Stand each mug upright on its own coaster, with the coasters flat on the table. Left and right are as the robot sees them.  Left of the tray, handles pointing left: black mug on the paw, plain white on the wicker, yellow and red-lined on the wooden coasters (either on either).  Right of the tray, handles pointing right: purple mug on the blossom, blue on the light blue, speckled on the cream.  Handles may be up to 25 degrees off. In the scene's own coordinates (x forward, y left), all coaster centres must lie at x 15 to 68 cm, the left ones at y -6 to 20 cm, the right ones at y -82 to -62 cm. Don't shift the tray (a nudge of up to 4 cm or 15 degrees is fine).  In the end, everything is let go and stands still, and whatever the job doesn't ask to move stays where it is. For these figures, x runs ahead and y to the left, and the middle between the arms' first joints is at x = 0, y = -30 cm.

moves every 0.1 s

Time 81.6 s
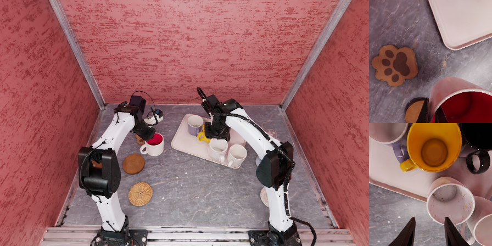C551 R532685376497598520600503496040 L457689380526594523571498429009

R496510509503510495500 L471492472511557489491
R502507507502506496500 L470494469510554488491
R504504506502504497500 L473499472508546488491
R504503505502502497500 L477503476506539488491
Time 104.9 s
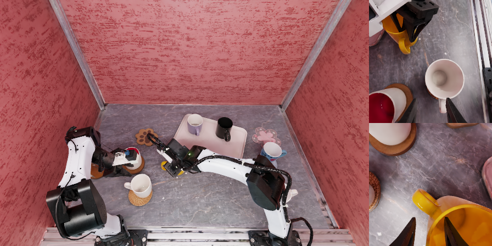C551 R483703349462587531564500577039 L446680332561579500500500400039

R520469488496498495500
R519458490497497497500
R525462505497497498500 L498501501499497501500
R534474517496497497500 L497502503498495501500
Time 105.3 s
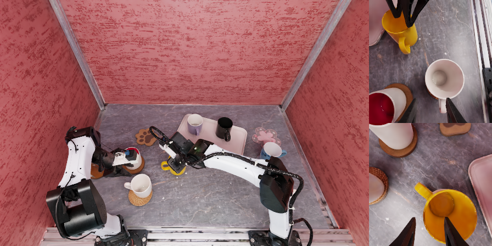C551 R487691350461587531563500578039 L446680332561579500501499400039

R550491533494499494500 L503503511494486506500
R561502543492499492500 L508504519491478511500
R565501547492500492500 L518503526490472516500
R563499547492500494500 L520501530490467519500
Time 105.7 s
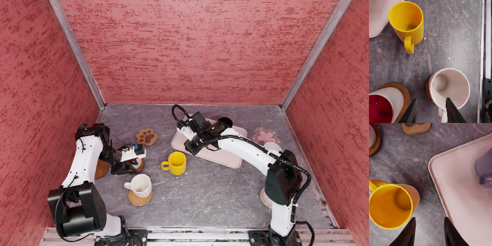C551 R507686369467588533568498573039 L452681336555583501517490402039

R560503546493499496500 L522499534492461519500
R558512544492498497500 L520498539494457519500
R558518543492498498500 L520495543498452517500
R556516544493497500500 L520493545502449516500
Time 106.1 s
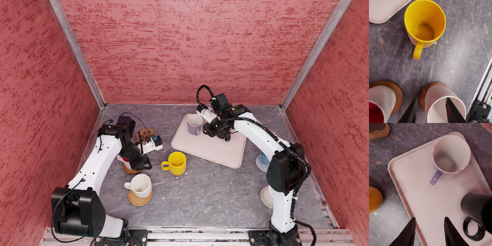C551 R529683389469588537572497569039 L463683341540592505548483414039

R549513539495497502500 L521495544504446514500
R542511534496497503500 L522495544506444514500
R528516519495497503500 L523496544508442513500
R517521510493498502500 L525495544510440512500
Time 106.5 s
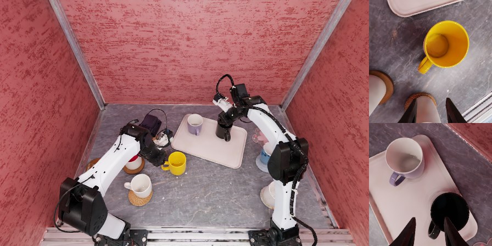C551 R546682403469586541575495566039 L474685346521597514582490444039

R503522499492497502500 L527494543513438510500
R496520496492496502500 L528493542516437507500
R495517494493497502500 L528491539521437504500
R494515494493497501500 L526490536524438503500
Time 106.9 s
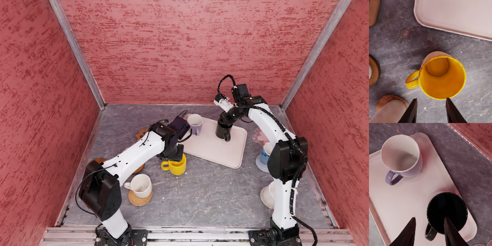C551 R547683404468586540575496567039 L487688352501597524600501491039

R494516493493497501500 L526489532527443502500
R495516494493497501500 L525490529528448503500
R497516493493498501500 L519494523523463503500
R498511494495499500500 L514497519518476504500
